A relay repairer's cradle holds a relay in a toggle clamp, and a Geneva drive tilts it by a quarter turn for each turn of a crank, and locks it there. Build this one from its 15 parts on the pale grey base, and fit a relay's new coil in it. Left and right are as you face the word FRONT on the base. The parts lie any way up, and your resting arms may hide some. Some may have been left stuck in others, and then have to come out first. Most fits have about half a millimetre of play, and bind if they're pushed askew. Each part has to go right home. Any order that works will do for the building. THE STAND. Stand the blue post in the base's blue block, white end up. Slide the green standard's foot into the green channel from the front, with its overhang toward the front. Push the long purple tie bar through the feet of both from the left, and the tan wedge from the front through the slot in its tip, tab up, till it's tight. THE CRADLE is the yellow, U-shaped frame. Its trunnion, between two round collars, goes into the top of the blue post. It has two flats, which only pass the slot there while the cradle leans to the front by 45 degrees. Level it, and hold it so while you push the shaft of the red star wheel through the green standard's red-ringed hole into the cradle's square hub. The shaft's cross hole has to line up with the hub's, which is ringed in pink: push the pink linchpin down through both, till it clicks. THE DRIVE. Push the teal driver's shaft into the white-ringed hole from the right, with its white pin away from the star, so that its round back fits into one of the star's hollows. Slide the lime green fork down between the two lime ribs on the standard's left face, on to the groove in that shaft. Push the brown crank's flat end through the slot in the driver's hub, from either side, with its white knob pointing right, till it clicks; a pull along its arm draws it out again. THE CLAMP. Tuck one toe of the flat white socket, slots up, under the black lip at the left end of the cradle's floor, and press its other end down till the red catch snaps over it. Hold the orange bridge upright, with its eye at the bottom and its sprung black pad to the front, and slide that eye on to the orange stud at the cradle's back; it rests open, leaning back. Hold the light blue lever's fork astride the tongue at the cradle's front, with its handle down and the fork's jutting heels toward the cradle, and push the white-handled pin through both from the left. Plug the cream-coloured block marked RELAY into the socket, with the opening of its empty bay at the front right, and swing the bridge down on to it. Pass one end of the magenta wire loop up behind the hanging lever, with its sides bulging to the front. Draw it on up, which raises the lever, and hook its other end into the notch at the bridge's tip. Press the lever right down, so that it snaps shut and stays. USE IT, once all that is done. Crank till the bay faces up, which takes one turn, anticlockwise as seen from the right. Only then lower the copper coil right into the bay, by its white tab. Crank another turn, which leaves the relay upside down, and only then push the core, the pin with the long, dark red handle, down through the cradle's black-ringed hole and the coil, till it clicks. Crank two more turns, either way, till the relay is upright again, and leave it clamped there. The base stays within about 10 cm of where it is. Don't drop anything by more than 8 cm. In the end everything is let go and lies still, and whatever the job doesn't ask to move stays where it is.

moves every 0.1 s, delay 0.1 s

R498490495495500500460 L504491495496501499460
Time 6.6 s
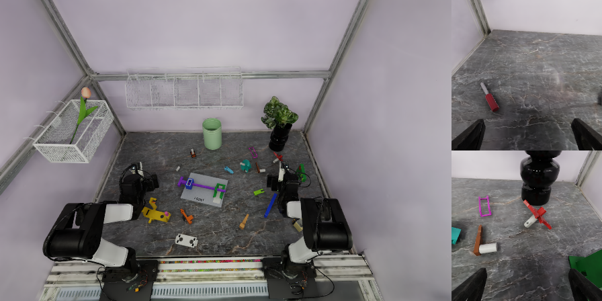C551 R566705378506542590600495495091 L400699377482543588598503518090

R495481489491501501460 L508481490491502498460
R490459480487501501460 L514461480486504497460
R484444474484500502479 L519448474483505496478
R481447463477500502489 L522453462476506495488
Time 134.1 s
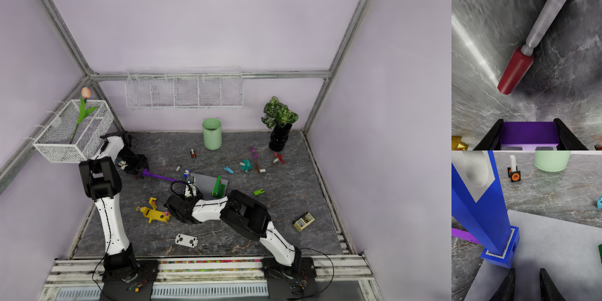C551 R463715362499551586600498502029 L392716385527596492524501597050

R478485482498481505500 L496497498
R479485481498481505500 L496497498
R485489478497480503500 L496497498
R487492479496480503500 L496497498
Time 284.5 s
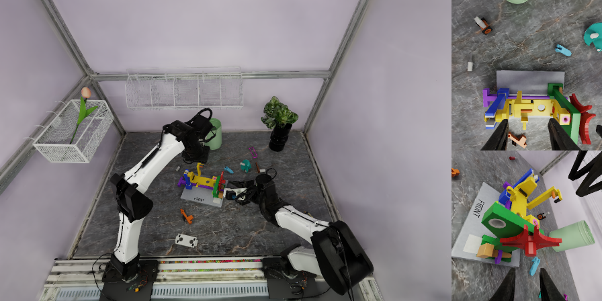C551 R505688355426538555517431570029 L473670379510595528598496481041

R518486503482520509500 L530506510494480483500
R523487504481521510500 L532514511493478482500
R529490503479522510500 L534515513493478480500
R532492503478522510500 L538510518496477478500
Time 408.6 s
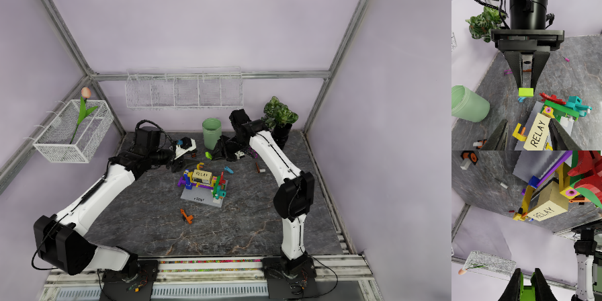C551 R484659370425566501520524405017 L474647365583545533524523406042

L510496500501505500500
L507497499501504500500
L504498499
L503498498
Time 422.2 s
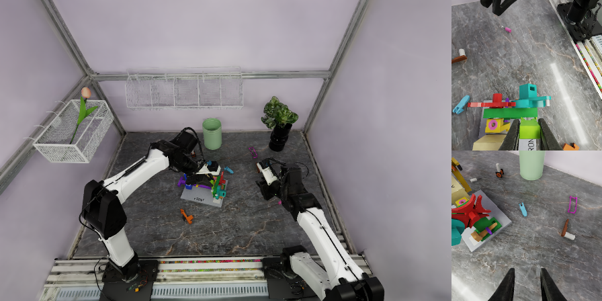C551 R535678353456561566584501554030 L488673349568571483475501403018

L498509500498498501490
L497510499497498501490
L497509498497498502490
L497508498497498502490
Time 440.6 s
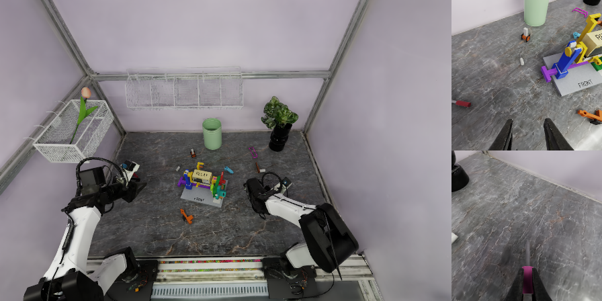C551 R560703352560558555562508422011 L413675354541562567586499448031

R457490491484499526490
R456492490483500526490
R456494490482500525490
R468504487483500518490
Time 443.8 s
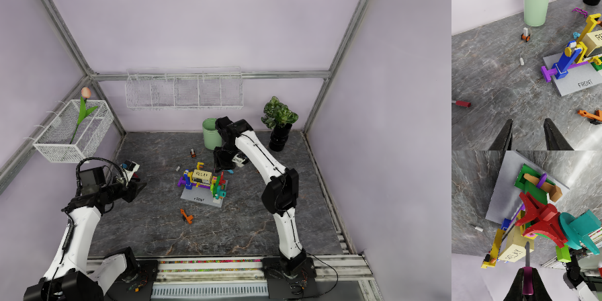C551 R488674363458590491526503404011 L413675354541562567585499448031

R492504495495500505490
R493502494495500505490
R493500494495500505490
R494501494495500505490
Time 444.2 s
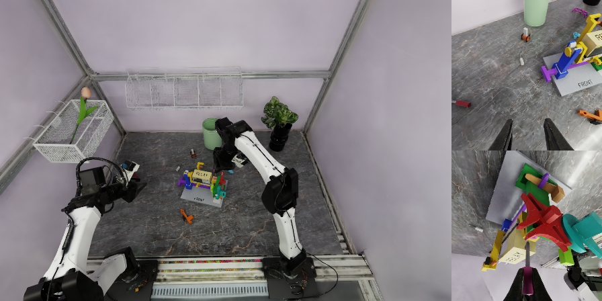C551 R487675364457590492526503404011 L413675354541562567585499448031

R494501493495500505490
R495501494495500504490
R496498496497500503490
R498497498
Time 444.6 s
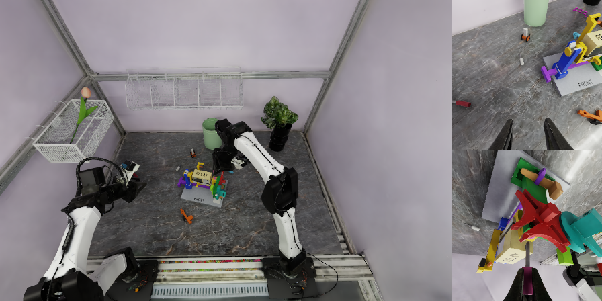C551 R486676362455588488526501404011 L413675354541562567585499448031

R499498499
hold
hold
hold
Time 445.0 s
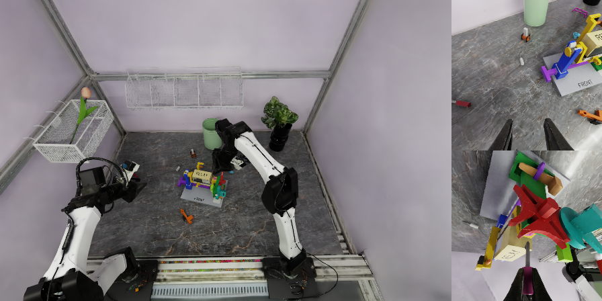C551 R486675362453587487526500404011 L413675354541562567585499448031

hold
hold
R500499502
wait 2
R501502500
R501502500
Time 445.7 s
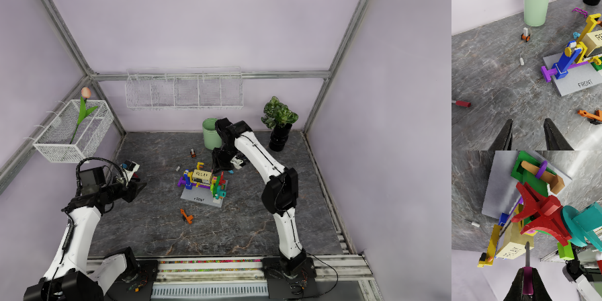C551 R485674362453587488526501404011 L413675354541562567585499448031

R501502500
R503504499500500497490
R504505497500500494490
R505507496500500492490
R504508496500500491490
R503508497500500494490
R499509497499500496490
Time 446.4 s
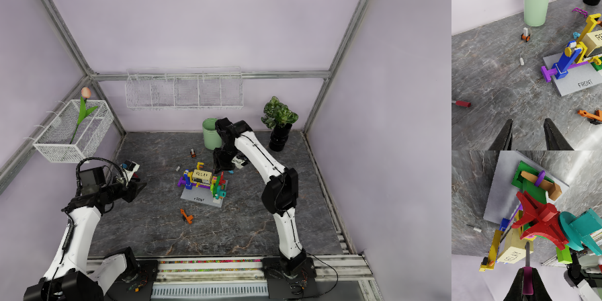C551 R487675363457590490525501403011 L413675354541562567585499448031

R498509497
R497509498500499498490
R496509498
R497509498
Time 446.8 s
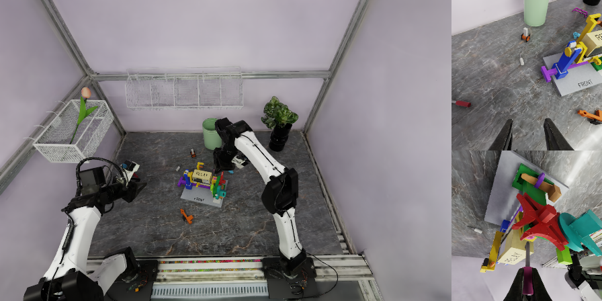C551 R488675363458590490525501403011 L413675354541562567585499448031

R496507497
R497507497
R497507497
R497507497
R497506497
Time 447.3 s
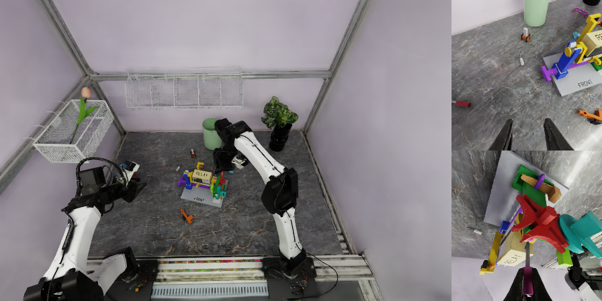C551 R487676363458590490525501403011 L413675354541562567585499448031

R498505498
R499503500
hold
hold
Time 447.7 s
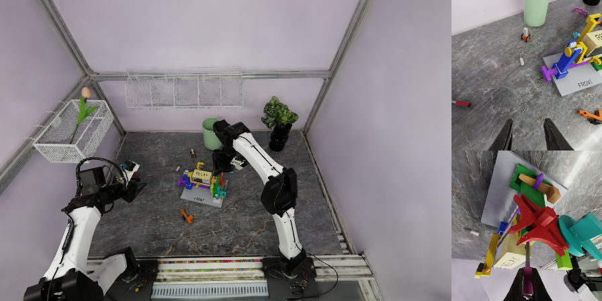C551 R487677362459591490526501403011 L413675354541562567585499448031

hold
R500502501
R499504501
R498505501
R498506500500500501490
R498506499
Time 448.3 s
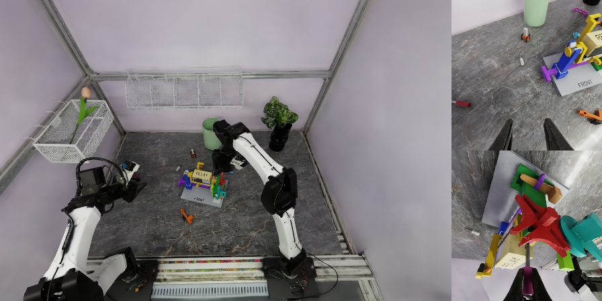C551 R487678362459591490526501403011 L413675354541562567585499448031

R498505498
hold
R500497500500500501490
R500496500
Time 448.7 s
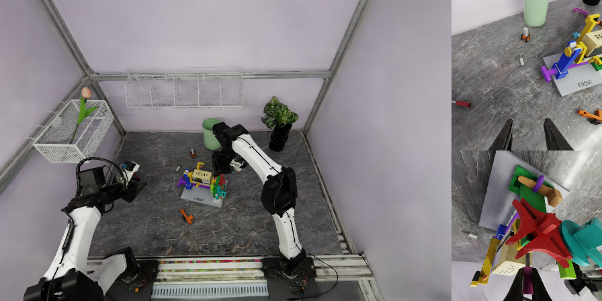C551 R486680362459591489526500403011 L413675354541562567585499448031

R500496500
R500496500
R500496500
R500496500
R500496500
R500496501
R500496501
R500497501
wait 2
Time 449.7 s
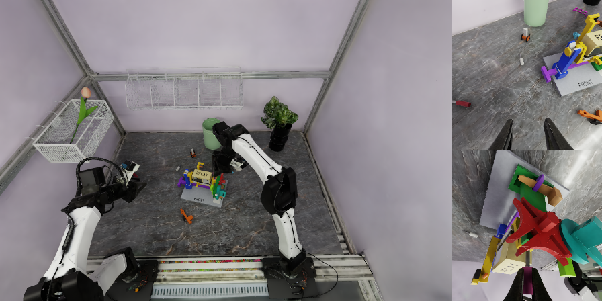C551 R486680362459591489526500403011 L413675354541562567585499448031

hold
R501501501
R502504501498500501490
R502506500
R501507499497499501490
R501509499496499501490
R501510500496499501490
R501509500496499500490
R500509500497499500490
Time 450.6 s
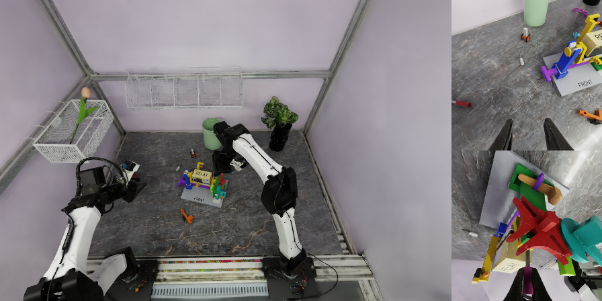C551 R486679362458590488526499403011 L413675354541562567585499448031

R500509500
R499509500
R499509500
R499509500
R500509500
R500509500
R500509500
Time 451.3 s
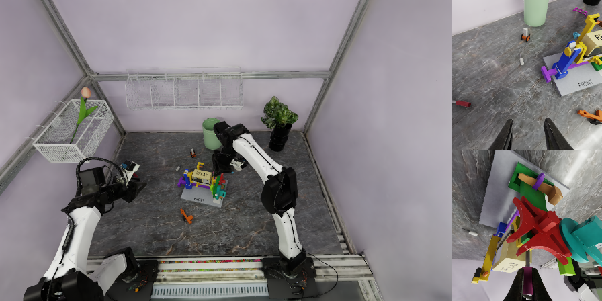C551 R486679362458590488526499403011 L413675354541562567585499448031

R500507500
R500505499
R500502499
hold
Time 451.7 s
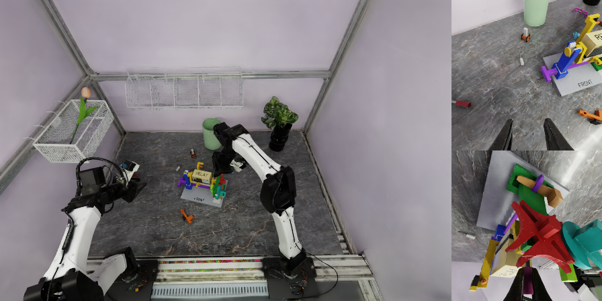C551 R486681362458590486527497404011 L413675354541562567585499448031

hold
R500504501
R500507503501501500490
R500510503
R500510503
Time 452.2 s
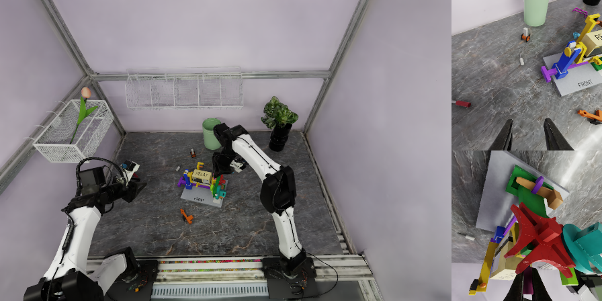C551 R486683362458590485527497404011 L413675354541562567585499448031

R500503503503501501490
R500500503503501501490
R501502503503501500490
R501504503
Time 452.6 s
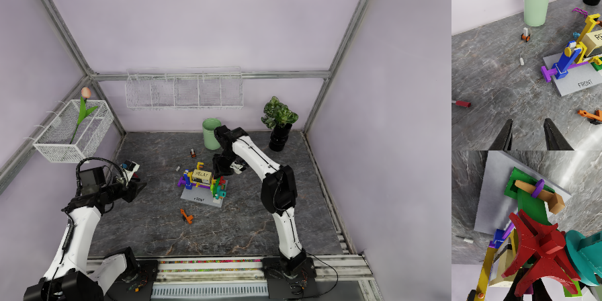C551 R486685362457589485526496404011 L413675354541562567585499448031

R500506502
R500506502
R500505502501501499490
R500505502
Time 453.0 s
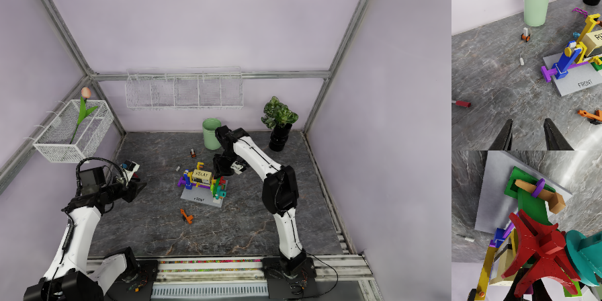C551 R486685362456588486526497403011 L413675354541562567585499448031

R500505502
R501505503
R501505503
R501505503
R500505502
R501505503
R500505502
R500505502
R500505502
R500505502
R500505502
R500505502
R499506501502499498490
R498507501502498498490
R498509501502498498490
